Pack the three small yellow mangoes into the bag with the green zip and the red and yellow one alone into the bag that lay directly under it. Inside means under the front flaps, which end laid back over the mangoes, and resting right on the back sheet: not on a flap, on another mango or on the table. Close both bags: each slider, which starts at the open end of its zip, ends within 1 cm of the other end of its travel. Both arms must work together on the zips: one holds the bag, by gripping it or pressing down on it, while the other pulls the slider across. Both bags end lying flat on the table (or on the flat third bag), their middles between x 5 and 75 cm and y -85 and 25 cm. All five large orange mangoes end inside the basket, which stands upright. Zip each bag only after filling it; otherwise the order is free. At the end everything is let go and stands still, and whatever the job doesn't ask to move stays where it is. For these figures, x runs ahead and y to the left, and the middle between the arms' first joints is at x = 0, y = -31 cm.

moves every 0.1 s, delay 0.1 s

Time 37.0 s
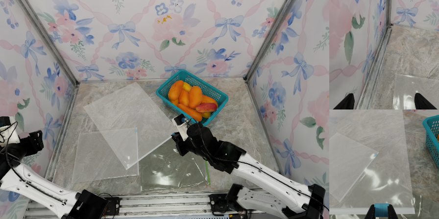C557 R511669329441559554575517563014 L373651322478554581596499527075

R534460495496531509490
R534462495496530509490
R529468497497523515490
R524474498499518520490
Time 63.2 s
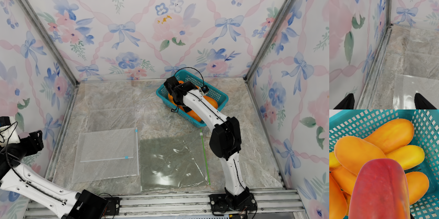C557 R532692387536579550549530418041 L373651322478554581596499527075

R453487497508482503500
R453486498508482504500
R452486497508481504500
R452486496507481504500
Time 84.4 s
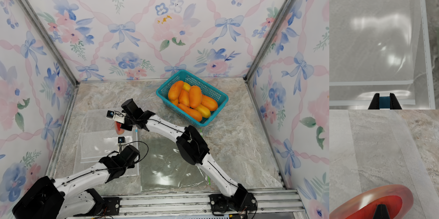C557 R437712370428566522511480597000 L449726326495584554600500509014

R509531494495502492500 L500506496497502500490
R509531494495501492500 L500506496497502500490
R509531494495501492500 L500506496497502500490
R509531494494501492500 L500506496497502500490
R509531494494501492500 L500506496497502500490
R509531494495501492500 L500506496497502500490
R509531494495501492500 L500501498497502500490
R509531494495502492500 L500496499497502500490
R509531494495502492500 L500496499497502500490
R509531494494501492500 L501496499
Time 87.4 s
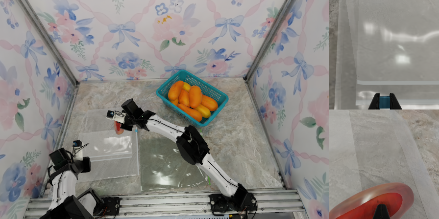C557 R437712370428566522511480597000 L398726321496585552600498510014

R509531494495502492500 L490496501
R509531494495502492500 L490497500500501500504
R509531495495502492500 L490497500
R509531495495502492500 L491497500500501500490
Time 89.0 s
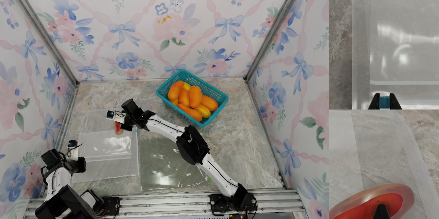C557 R437712370428566520510481598000 L393725321498586552600498507014

R509531497496503492500 L499498501
R510531497496503492500 L499498501501499500504
R509531497496503492500
R510531497496503492500 L499499501500499500490
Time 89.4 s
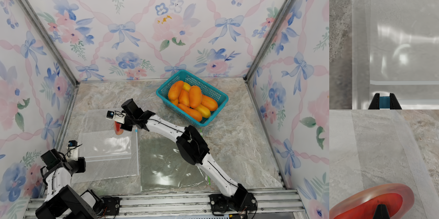C557 R437712370428566520510481598000 L393725321498586552600498508014

R510531497496503492500
R510531497496503492500 L499499501501500500504
R510531497496503492500
R510531497496503492500 L499499501501500500490
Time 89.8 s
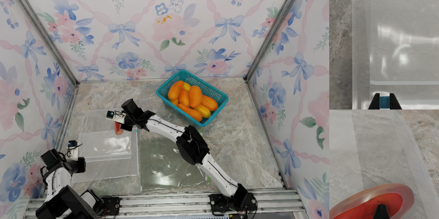C557 R437712370428566520510481598000 L393725320498586552600498508014

R510531497496503492500
R510531497496503491500 L500499501500500500504
R510531497496503492500 L500499501
R510531497496503492500 L500499501500500500490
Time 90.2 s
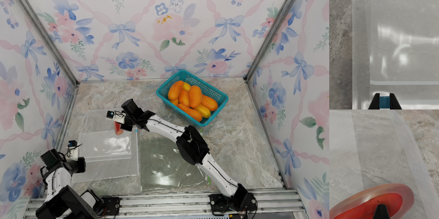C557 R437712370428566520510481598000 L393725320498586552600498508014

R505521496496503491500
R500511494496503491500
R499504495496503492500
R500498496498503495500
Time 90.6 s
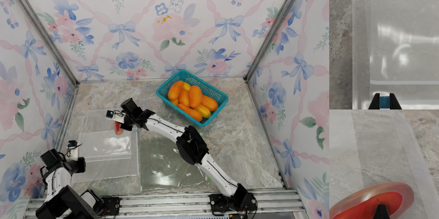C557 R437712370431569519510483598000 L393725320498586552600498508014

R500491497500503498500
R498483498
R497475498502502501500
R497468498503502502500
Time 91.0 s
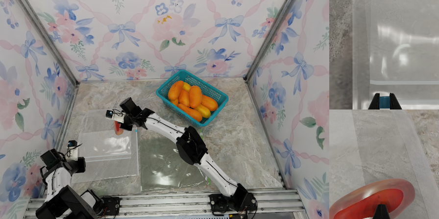C557 R438712369433572519510484598000 L393725320498586551600498508014

R500455497504502504500
R504442496505501505500
R509429494505501505500
R504429498507501507500
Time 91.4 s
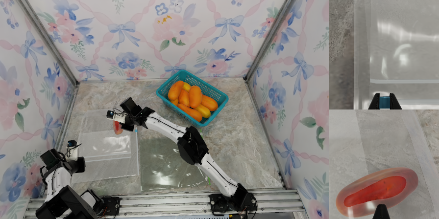C557 R442711367437576517510487599000 L393725320497586551600498509014

R506422500509501509500 L499497501
R510420500509501510500 L497494501499502500490
R513421499509501510500 L496491501
R507429503510500511500 L498494500
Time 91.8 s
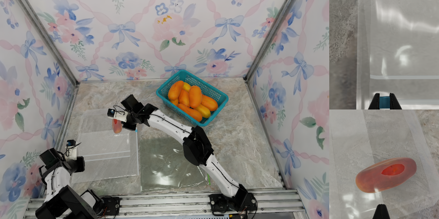C557 R447702364439578515510488599000 L392723321496586551599498510014

R514438504510499511500 L497498497498502500490
R523448502510498510500 L495500496497503499490
R530452499510497510500 L491498497497503500490
R529445502513497513500 L487498498498503500490
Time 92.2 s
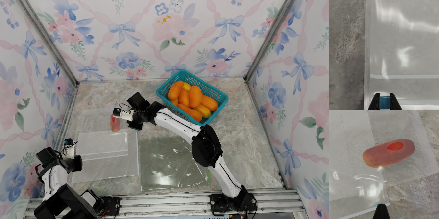C557 R457699361441580514510490599000 L390722321496587550599498512014

R526440504515496515500 L487499498499503500490
R525441504515495515500 L486502497500503500490
R511445507515496515500 L492501499500504499490
R512449506514495514500 L493500500501505499490
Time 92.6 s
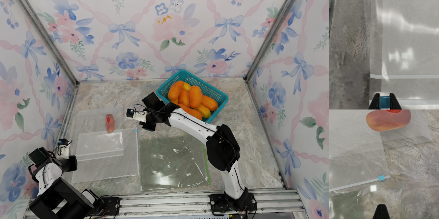C557 R472696359441580513508489599000 L384722320494588547599499514014

R516453504514495513500 L491499502502505499490
R525455501513495512500 L489500501502505499490
R517452505514496512500 L494500501502505499490
R516451506515496513500 L493500502502505499490
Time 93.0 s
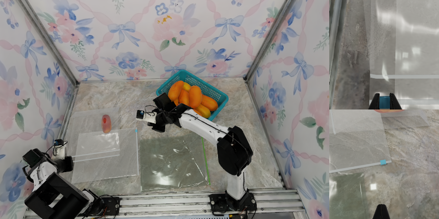C557 R483696357441579512506489599000 L379722319494588547599499514014

R517454504515495512500 L491499501502505499490
R526459500513494511500 L488500501502504499490
R517458505513495511500 L493500501502505499490
R518458504514495510500 L496502502503505498490
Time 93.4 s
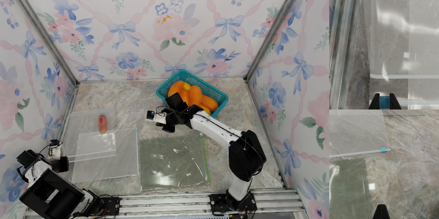C557 R493694356439578513505487599000 L374722319493588547599500515014

R521462500513494509500 L496503502503505498490
R529465497512494508500 L493504502503504498490
R521464501512495509500 L495502503503504499490
R520466500513495508500 L497504503504504500490
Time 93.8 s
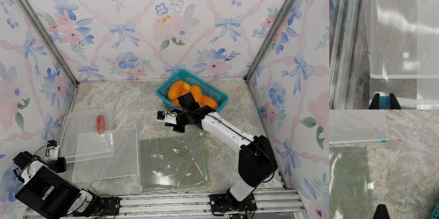C557 R504692354437577513503486599000 L371722318494588547599498514014

R522470498512494508500 L500507503505504500490
R529473496512494507500 L500510503506504500490
R534474498512494507506 L503510502505505499490
R533476497513493506506 L507509502504505498490
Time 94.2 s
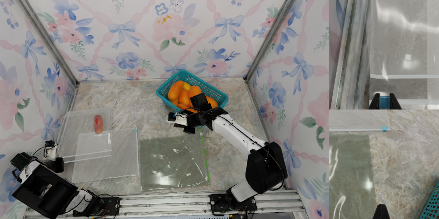C557 R516692353436576513502485599000 L368723319492587549599500515014

R531479496512492506506 L509506501503505498490
R531483495512492505511 L509506501502504497490
R531486495512492505511 L510506500502504497490
R532489495512492505506 L510506500502504497490
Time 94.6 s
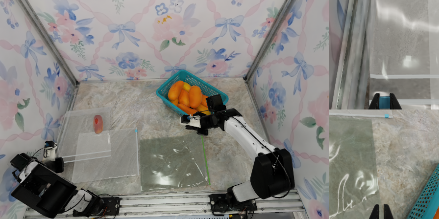C557 R530693350435575512500484599009 L368724319492586550599501514014

R522486498513493505500 L509505500502503497490
R521489498513493504510 L507504500501503498490
R523491498513493504510 L504501500
R527494499513493504505 L502500500
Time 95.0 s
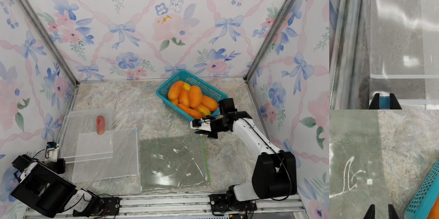C557 R542697347434574511497483599020 L370725319496585552599498510014

R522492502513494503500
R516492502512493503509
R512494502511494503509
R513495503510495503506
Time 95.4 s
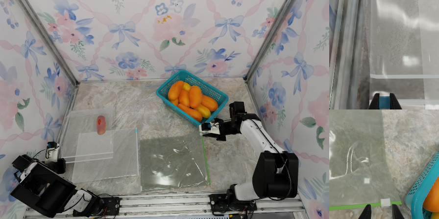C557 R550699346433573512495479598026 L370725319496585552599498510014

R511496503509496502500
R508494505509496502500
R506493506508496502500
R505493507508497502500
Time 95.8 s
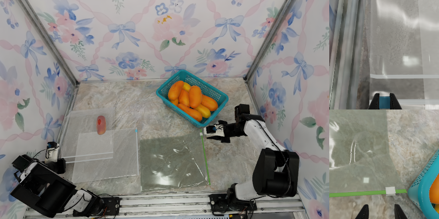C557 R554702345433573512493478597029 L370725319496585552599498510014

R505492507508497502500
R505491507508498502500
R506492507508498502500
R503491508507498502500
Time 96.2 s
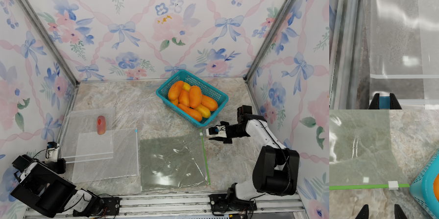C557 R557703344432573511492477597029 L370725319497585552599498510014

R500490508507499502500
R498489508507499502500
R498488509507499502500
R498488509507499502500
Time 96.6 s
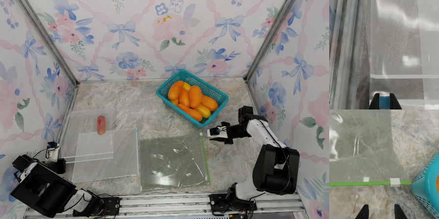C557 R558704344432573511491477597029 L370725319497585552599498510014

R498488510507500502500
R499489509507500501500
R500490509506500500500
R501491508506500500500
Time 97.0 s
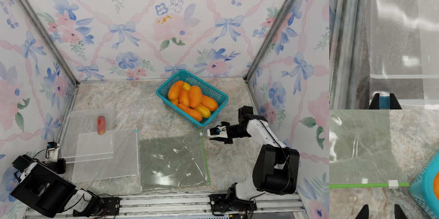C557 R557703344431571512491475596029 L370725319497585552599498510014

R501492506505500500500
R501494504503500500500
R501497502
hold
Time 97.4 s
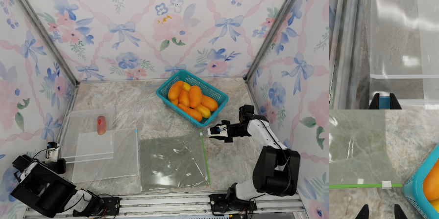C557 R557701346430570515491471595029 L370725319497585552599498510014

hold
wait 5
L499500500500499500520
L499500500500499500520
L499500500500499500516
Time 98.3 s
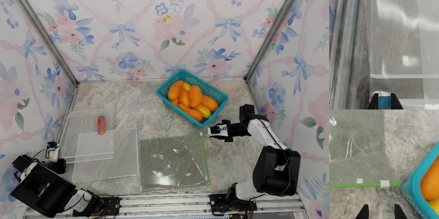C557 R558701346431570515491470595029 L370725319497585552599498510024

hold
hold
hold
hold
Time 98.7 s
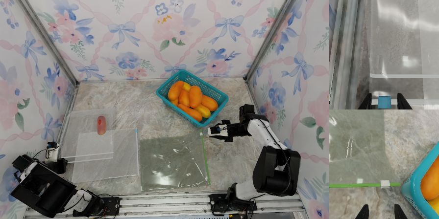C557 R558701346430570515491471595029 L370725319497585552599498510032

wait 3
L500489500
L500477500
L500463501502500501506
L499453503505499501506
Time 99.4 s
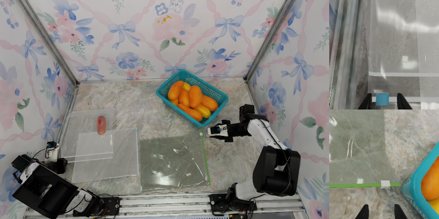C557 R557701346430570515491471595029 L371721319495585552599499511035

L501455502506498500500
R490507505 L506456502507498498508
R480513509500499499500 L508456504508498497508
R473519513500498499500 L508452505510498497505
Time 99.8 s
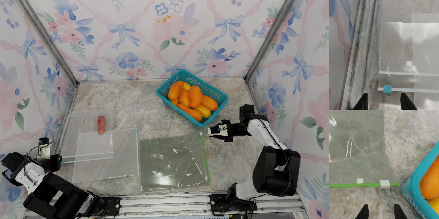C557 R557701347430570515491470595029 L370709319490582556599502514043

R478519509 L506462505508499497500
R488519509 L507461505509499497508
R495518508 L508460506509499497507
R495521507 L507451506510499498500
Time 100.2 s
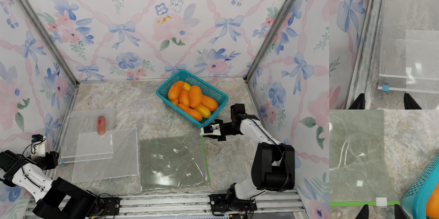C557 R550705349430570513489471595029 L370697319488578562599501517050

R495518504 L505459506509499499500
R496513502 L505458506509499499508
R497507501 L507459505509499498508
R498506500 L507451506511499499505
